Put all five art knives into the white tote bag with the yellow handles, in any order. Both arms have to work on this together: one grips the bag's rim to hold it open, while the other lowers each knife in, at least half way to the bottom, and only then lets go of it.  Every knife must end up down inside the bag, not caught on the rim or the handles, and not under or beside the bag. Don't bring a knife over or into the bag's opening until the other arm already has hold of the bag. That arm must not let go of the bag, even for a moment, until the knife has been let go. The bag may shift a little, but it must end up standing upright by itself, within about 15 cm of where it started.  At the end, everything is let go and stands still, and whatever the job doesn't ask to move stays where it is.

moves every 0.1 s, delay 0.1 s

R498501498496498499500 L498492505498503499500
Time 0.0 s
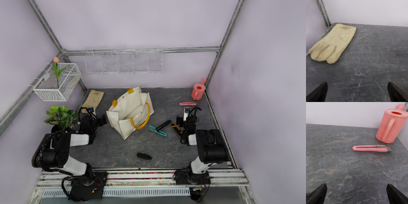C551 R554700381503536593600493500092 L394697380484539591599502517092

R496502495492497498500 L497483509496506499500
R494501492488494496494 L500469516493511497494
R492498493486492495494 L506458519492515497494
R492499493486492495500 L512465515490516497500
R491504490483492494494 L518474509485517497494
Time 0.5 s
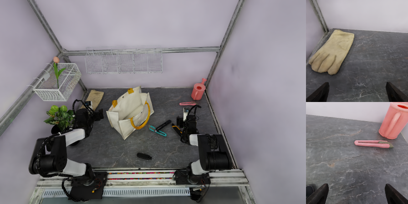C551 R553700379501546589599490504087 L392686387491541591599499510087

R490508486480491494494 L522481505482518496494
R491506487482492495500 L520481503483517496500
R489504485482491495494 L521479503484517496495
R488504483481490495494 L523483503482517496495
R489502484482490495500 L522488502482516496500
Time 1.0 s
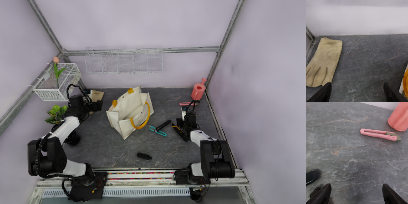C551 R551701375498563577598486514078 L398671393509552585600496492079

R489500484482490495495 L526486501482517496494
R489501481480490495495 L530485499481519495494
R490501483483491496500 L527489497484517495500
R490500481481490496494 L533488495484519494495
R490503477479489495494 L537489493482520494495
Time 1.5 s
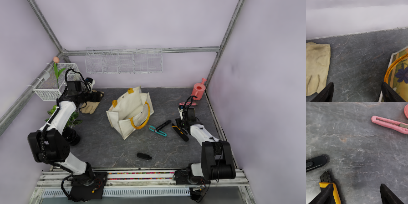C551 R548700371495578562595484527071 L404660399525562574597489477072

R490503481482490496500 L532492494485517495500
R490504478480490496495 L536491491484518494500
R490504475477489495495 L539493486482520493500
R492502480482491496500 L532494489485517494500
R491500479481491496500 L536498485485518494500
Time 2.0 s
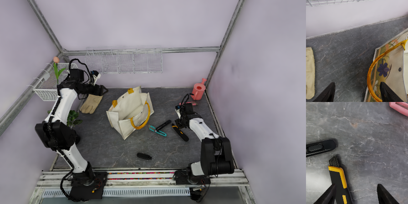C551 R546700366495590544591486539063 L415652402541569559590480461068

R493502475480491496500 L537501481483518494500
R493501479482492496500 L533499485486516494500
R495500480483492496500 L532505484486516495500
R496500480484492496500 L527511480486515495500
R496499482485493496500 L525511483487514496500
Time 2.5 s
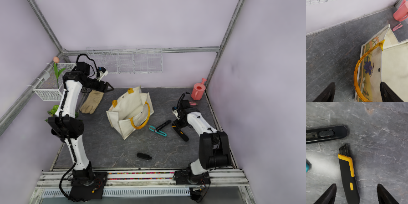C551 R543700362495596526587491549063 L426649402553573543581472448068

R496499483487494497500 L523512483488512496500
R497499484488495497500 L521510484489511496500
R499499487491496498500 L515509483490508496500
R498498487490495497500 L511506485492506497500
R497497486489494497500 L508505486493505497500
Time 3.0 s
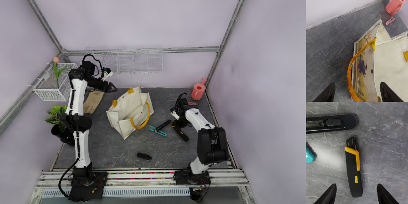C551 R542700359496599515584495554063 L431651401558575533575467443068

R496497486487493496500 L507503489494504498500
R496497484486493496500 L507502492496504497500
R498498484488494497500 L507501493496504497500
R499497486491496498500 L506502493496504498500
R501497488493497498500 L504503494496503499500
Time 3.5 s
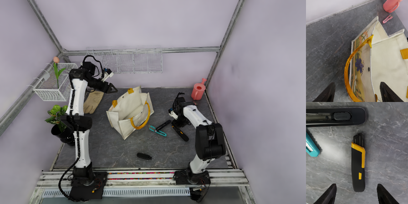C551 R541700357498600504580499559063 L432651400560574530573465442068

R500497492495498498500 L502503494495502500500
R500498493496498498500 L500503494495501500500
R500498494496498499500 L499503494495500500500
R500498495497498499500 L499502494495500501500
R500499497 L499502494496500501500
